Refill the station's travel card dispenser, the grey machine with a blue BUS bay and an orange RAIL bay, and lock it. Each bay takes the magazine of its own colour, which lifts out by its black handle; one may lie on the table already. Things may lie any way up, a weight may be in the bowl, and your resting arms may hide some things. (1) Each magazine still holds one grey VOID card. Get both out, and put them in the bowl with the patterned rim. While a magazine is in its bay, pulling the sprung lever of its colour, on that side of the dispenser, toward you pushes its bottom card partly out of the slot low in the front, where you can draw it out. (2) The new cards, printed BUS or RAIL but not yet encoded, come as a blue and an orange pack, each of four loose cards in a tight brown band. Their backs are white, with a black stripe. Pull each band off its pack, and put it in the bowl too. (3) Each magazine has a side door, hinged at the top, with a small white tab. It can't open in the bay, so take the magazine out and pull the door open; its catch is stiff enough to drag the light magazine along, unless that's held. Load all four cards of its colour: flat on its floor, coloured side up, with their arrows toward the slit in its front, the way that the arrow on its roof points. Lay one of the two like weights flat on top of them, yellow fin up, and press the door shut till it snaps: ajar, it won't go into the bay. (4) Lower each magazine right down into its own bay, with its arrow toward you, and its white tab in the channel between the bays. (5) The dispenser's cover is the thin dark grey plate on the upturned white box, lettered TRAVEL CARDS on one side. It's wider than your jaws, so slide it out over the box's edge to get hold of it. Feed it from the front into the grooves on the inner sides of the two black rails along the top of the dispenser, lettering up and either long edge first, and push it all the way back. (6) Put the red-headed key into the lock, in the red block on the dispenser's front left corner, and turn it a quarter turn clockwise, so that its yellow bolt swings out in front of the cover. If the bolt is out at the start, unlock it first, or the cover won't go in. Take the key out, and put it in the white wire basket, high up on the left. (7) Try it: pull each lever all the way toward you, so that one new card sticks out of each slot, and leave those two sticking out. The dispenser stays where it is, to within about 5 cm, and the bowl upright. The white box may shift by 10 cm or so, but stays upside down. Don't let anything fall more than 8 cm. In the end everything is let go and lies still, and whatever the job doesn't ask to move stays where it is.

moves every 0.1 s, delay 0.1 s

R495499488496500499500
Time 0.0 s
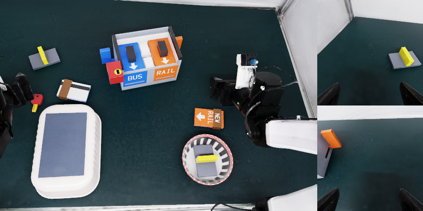C564 R566663352483550585599509514089 L409660342468542585594503534090

R490497475491500498500
R486494462487500497500
R486491455484501497500
R489498450480502496500
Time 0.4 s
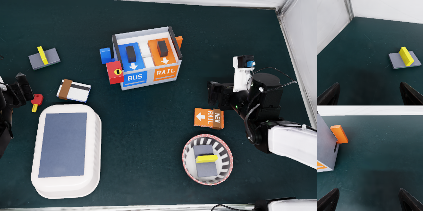C564 R561658344482555582598508516089 L409660342468542585594503534090

R491505446477503496500
R492506448476503495481
R493501451478504495481
R492496449478504495490
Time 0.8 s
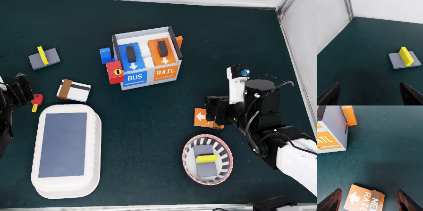C564 R556658329484570569598507516071 L409660342468542585594503534090

R491495443477505494500
R493496443477505494500
R496498446478506494500
R499503446478507493500
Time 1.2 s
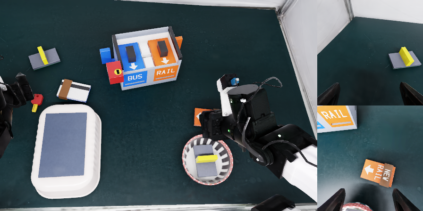C564 R551655314486583554598506517071 L409660342468542585594503534090

R498504445479506493500
R497504448481506494500
R498505452482507494500
R500505461485507495500
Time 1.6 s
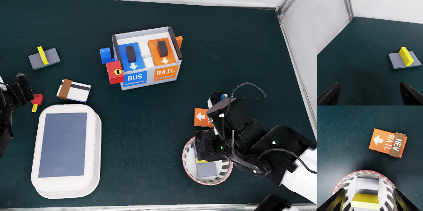C564 R547658298491593536599503516071 L409660342468542585594503534090

R501505468488507495500
R504502480493506496500
R504498489496505497500
R504496496498504498500
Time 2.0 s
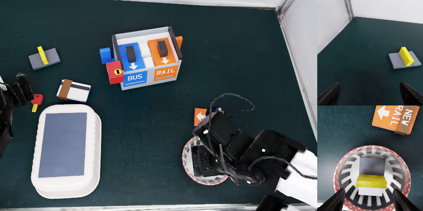C564 R547660290496596527599501512071 L409660342468542585594503534090

R503496499499503498500
R502495500
R502495500
R502495500
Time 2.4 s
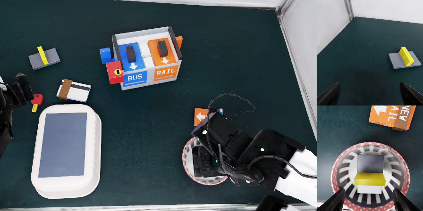C564 R547659290497597526599500511071 L409660342468542585594503534090

R502498500
R502499500
hold
hold
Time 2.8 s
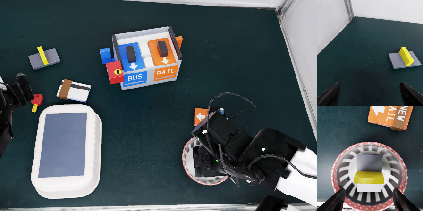C564 R548659289498597526599499510071 L409660342468542585594503534090

hold
hold
R499507503
R499513505499501501500
R499514505
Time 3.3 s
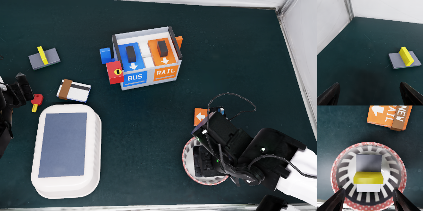C564 R547659290498596526599499510071 L409660342468542585594503534090

R500518503
R500519502
R500519502
R500517502
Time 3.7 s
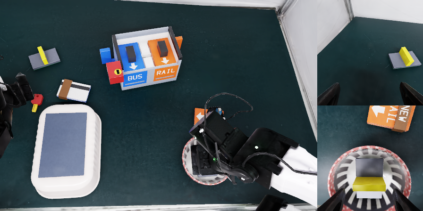C564 R547663291499597526600499509071 L409660342468542585594503534090

R499516502498499501500
R499515501
R500516501497499501500
R500516500497499502500
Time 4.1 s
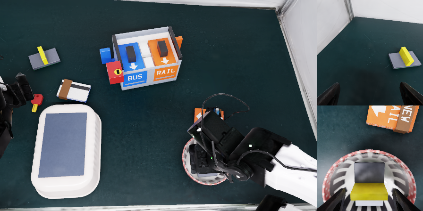C564 R547665292499597526600498509071 L409660342468542585594503534090

R500514499497499502500
R499511497498499502500
R499509497
R500508496
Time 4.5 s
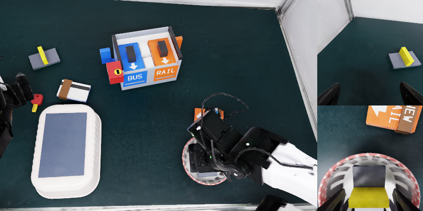C564 R547667293499597526600499508071 L409660342468542585594503534090

R501508496
R501508495497499501500
R501507496498499500460
R500504498499499501460
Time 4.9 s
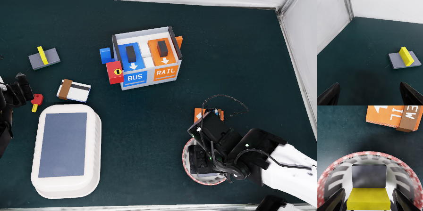C564 R547668292498597524600500509052 L409660342468542585594503534090

R500502500499500500460
R500502499499500500460
R500502499499500500460
hold
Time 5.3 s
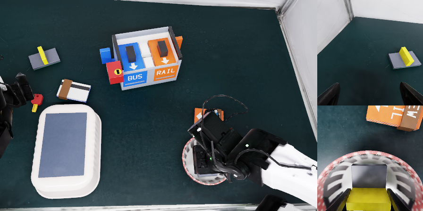C564 R547668292498597524600500509052 L409660342468542585594503534090

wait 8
R500489499
R500477499
R500462499
R500449501
R498448513502504501490
R500454521501507499490
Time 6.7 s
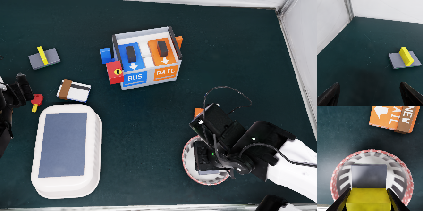C564 R545657294496597524600502509052 L409660342468542585594503534090

R501467531500510498490
R500476536500512498490
R500483540501512498490
R500485542502512499490
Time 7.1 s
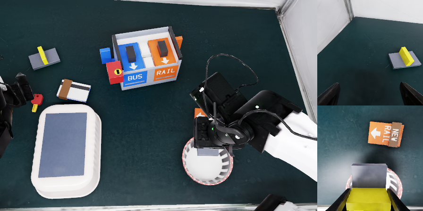C564 R545651304500598522600500497052 L409660342468542585594503534090

R501488545503513499490
R503490548504514500490
R502491538505511500490
R503493539506511500490
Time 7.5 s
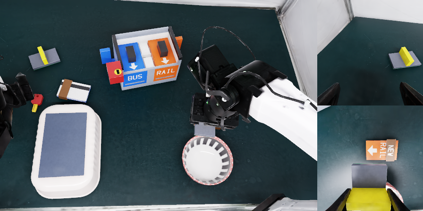C564 R545652317504598520599499485052 L409660342468542585594503534090

R504495541506511500490
R507499548506512499490
R509503551506513499490
R511506549506512499490
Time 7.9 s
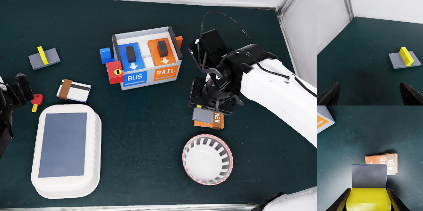C564 R546655328506598519597499475052 L409660342468542585594503534090

R513507548507512499490
R512505544507511499490
R513507543507511499490
R514509543507511498490
